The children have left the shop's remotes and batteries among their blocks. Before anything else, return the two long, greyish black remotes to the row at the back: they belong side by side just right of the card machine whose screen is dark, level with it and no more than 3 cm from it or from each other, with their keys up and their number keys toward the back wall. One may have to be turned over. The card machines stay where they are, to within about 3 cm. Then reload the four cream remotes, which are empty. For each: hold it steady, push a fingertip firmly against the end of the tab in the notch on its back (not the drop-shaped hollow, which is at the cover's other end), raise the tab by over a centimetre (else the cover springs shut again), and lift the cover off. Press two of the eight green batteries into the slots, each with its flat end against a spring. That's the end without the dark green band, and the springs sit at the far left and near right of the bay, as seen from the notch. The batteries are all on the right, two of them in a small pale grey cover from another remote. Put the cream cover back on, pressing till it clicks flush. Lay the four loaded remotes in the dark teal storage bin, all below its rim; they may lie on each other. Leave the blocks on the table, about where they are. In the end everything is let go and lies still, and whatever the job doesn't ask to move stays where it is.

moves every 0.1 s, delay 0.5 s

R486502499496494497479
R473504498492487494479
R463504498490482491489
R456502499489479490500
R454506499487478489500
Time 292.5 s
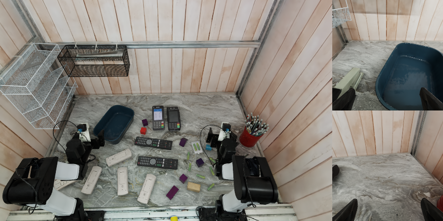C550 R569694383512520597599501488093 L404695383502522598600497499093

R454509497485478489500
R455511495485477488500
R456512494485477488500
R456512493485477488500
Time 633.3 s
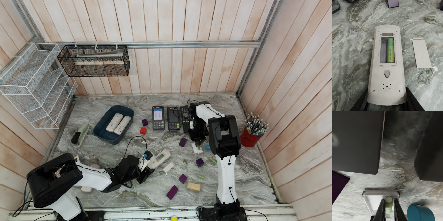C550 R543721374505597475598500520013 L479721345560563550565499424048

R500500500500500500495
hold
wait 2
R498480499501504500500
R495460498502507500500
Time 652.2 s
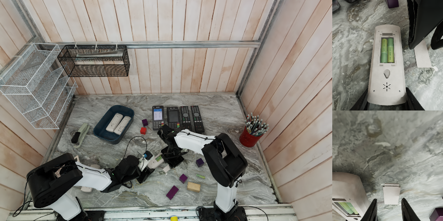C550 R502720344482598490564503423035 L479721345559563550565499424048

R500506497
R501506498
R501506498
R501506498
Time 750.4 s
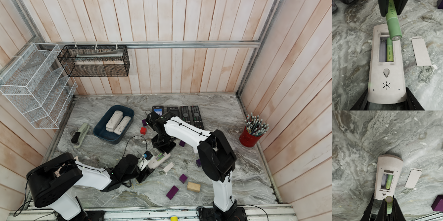C550 R494705355490600497575506434009 L479721345561563548562500422048

R499509505503504497500
R500508504503503497500
R500509503503503497500
R500510503503503496500
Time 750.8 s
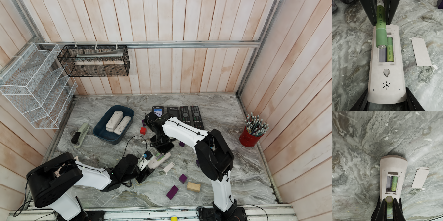C550 R492707356490600499568506427009 L479721345561563548562500422048

R500507504503502497500
R500504505503502497500
R501501505503501498500
R501500504503501498500
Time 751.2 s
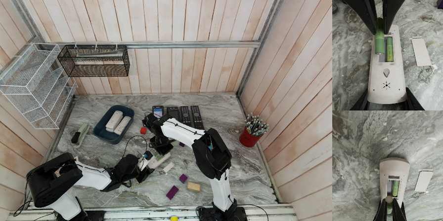C550 R492710356491600498566505425009 L479721345561563548562500422048

R501500504503501498500
R501500504503501498500
R501500504503501498500
R500500503
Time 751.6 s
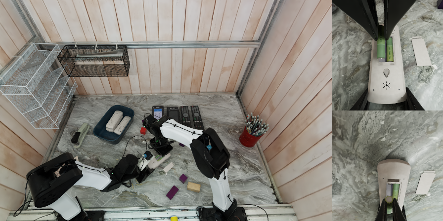C550 R491712356492600498565503424009 L479721345561563548562500422048

hold
hold
hold
hold
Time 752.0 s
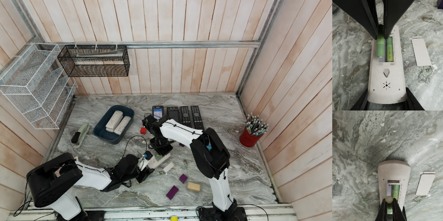C550 R492712357493600499565504424009 L479721345561563548562500422048

hold
R500503499499500500500
R500506498498499500500
R500507498
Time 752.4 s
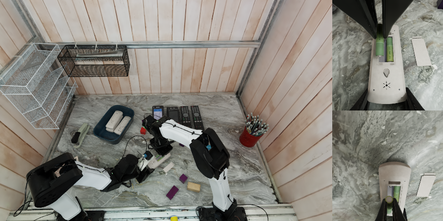C550 R492712357495600501564504424009 L479721345561563548562500422048

R501508497496499500500
R501508497496499500500
R502509496495499500500
R501505496496499500500
R500502497497499501500
R500500498498499501500
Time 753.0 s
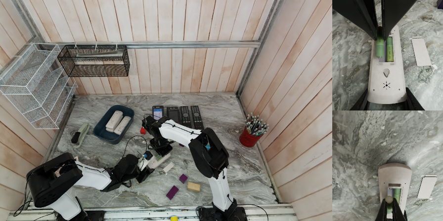C550 R492714357495600500564503423009 L479721345561563548562500422048

R500499498
R498499497498499502500
R496499497498499502500
R496499497
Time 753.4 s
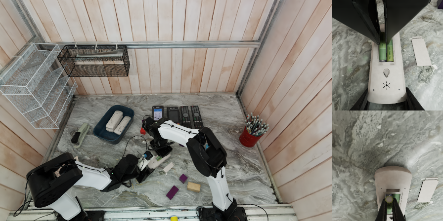C550 R492716356497600498564500423009 L479721345561563548562500422048

R497499497
R497499497
R497499497
R497499497
R497499497
R498499498
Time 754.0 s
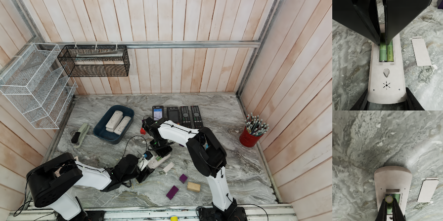C550 R492716356497600497564500423009 L479721345561563548562500422048

R498499499
R499499499
hold
R499499499499500500505
R499499499499500500505
hold
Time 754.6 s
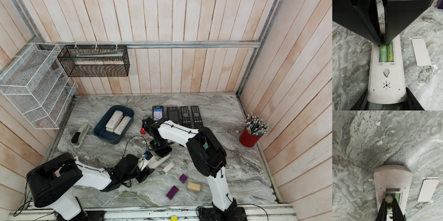C550 R492716356496600497565500424009 L479721345561563548562500422048

R502501499
R503501500
R502501500
R501501502497500503500
R500501504495501507500
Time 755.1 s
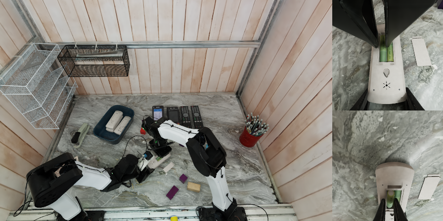C550 R491716356495600496565500424013 L479721345561563548562500422048

R498500506492501511500
R498500508491501512500
R497500506494500510500
R496500503496500506500
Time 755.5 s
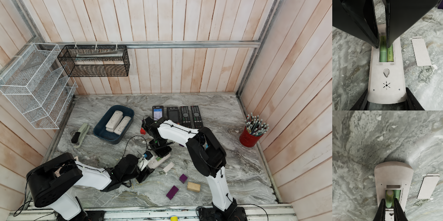C550 R491716355495600495565499424013 L479721345561563548562500422048

R497491503499500504500
R498482504
R499482504
R500486502
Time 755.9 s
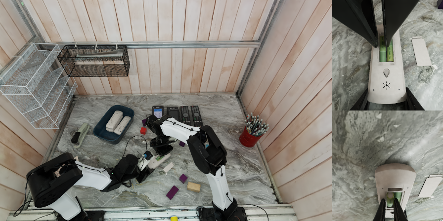C550 R491716356487598487564498423013 L479721345561563548562500422048

R502492500
R502493501
R503496502503500503500
R504498502505500504500
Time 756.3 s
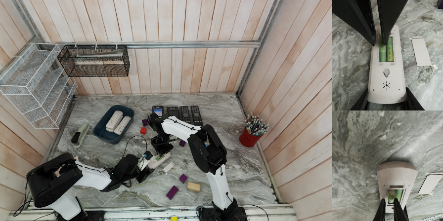C550 R490714357484598485565499424013 L479721345561563548562500422048

R503498501504500504500
R501494503505501504500
R498491506505501504500
R499492505504501503500
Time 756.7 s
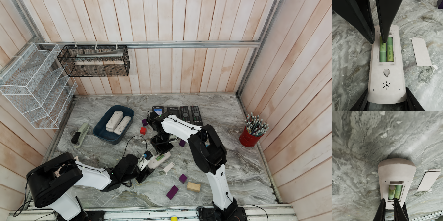C550 R490713356484598484565498424013 L479721345561563548562500422048

R499492504503501503500
R500492504503501503500
R500493503503501502500
R500496502
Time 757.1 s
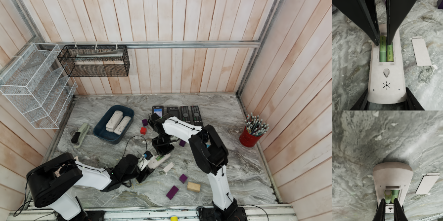C550 R491715356484598485565499424013 L479721345561563548562500422048

hold
hold
hold
hold
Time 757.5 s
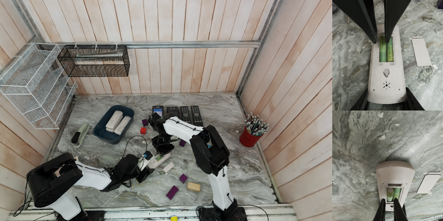C550 R491714356482598487565502424013 L479721345561563548562500422048

hold
R501501499499500500495
R501501500499500500495
R500501499499500500494
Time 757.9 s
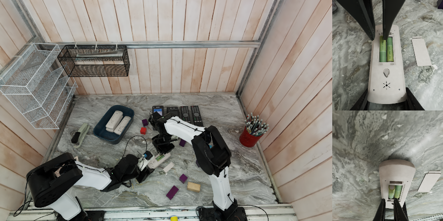C550 R491713357481597489565504424013 L479721345561563548562500422048

R500501500500500500495
hold
hold
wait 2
R503508499498500498500
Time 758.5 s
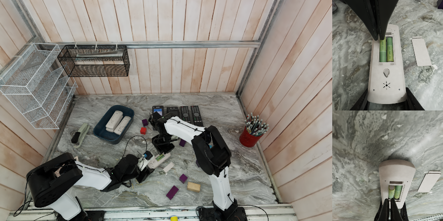C550 R491713357481597489565504424002 L479721345561563548562500422048

R506516498496500496500
R506516497496501496500
R505515497496500496500
R503512497497500497500
R502508498498500498500
R504512497498500497500
R505516496497500496500
R507521494496500494500
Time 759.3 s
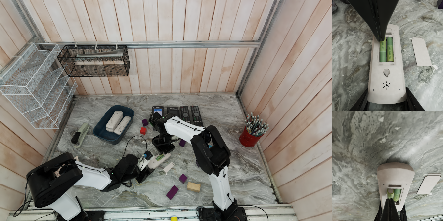C550 R492714357482598487564502423000 L479721345561563548562500422048

R510526492494500493500
R513532490493500491500
R516537488492500489500
R517540487491500488500
R519542486491500487500
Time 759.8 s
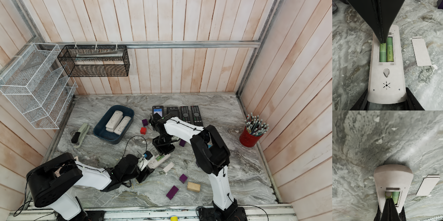C550 R492715356482597486564501423000 L479721345561563548562500422048

R518539487492500488500
R518535488493500489500
R512521493496500493500
R505508498499500497500
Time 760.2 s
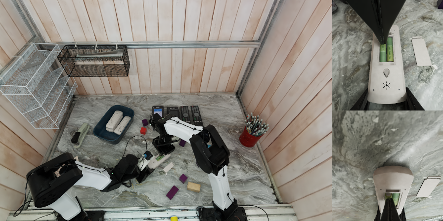C550 R492716356482597486564500423000 L479721345561563548562500422048

R503493499500500498500
R501479500501500499500
R502478499502500500500
R502477500
R504481497504500502500
R506484495505500502500
R515490484508499504500
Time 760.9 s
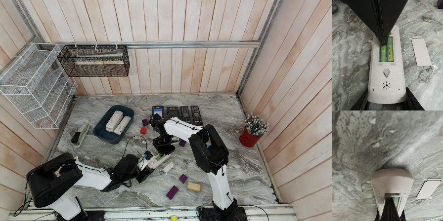C550 R492717356483597484564499423000 L479721345561563548562500422048

R519493479511499506500
R519494479513499508500
R507492495513500507500
R500496503510500505500
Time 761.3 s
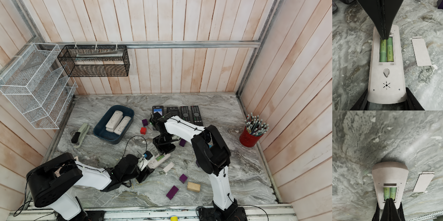C550 R493713355482597485564500423000 L479721345561563548562500422048

R499502505507500502500
R502508501503499499500
R503509500501499498500
R501507502501499498500
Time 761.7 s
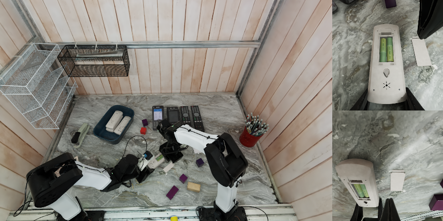C550 R501712345479597489564506423000 L479721345561563548562500422048

R501509502500500497500
R502512500499499496500
R503513500498499496500
R503513500498499496500
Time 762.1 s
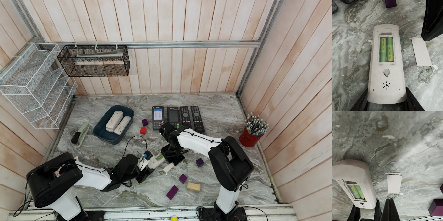C550 R502714344477597493564509423000 L479721345561563548562500422048

R502511500498499496500
R502508501
R501504502
R501502502
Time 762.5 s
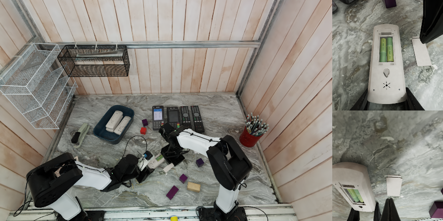C550 R502716344478597491564508423000 L479721345561563548562500422048

R500501502
R500501502
R500501502
R500500502
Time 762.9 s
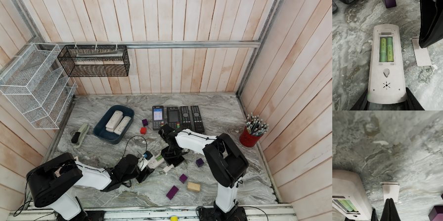C550 R502719344480597489564504423000 L479721345561563548562500422048

R499499502
hold
hold
hold
hold
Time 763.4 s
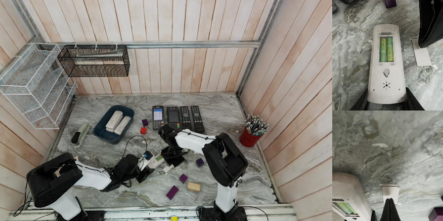C550 R503719344481598489564503423000 L479721345561563548562500422048

hold
hold
hold
R500500500500500501536
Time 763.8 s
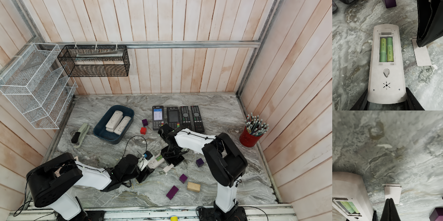C550 R502719344482598489564504424000 L479721345561563548562500422048

R500500500500501501536
R500500500500501500521
hold
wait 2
R501503499
